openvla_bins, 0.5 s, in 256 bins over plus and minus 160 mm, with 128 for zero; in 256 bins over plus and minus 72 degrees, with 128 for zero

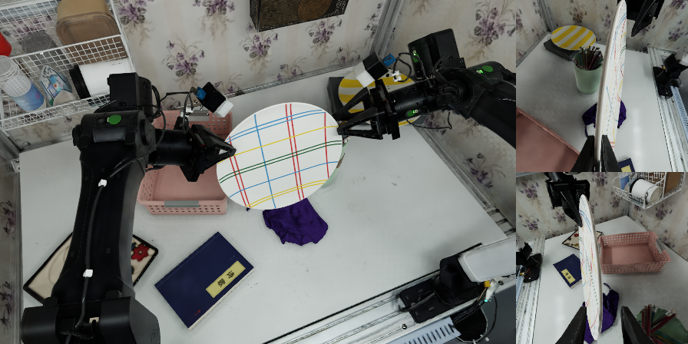R 160 -93 649, -92 26 28, -2 -75 66, 33. L -55 -40 621, 77 0 64, 49 63 -60, 4. Camera 779, 0 -56 -83

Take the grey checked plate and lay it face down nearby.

150 121 121 128 127 128 98 128 129 128 128 128 128 0
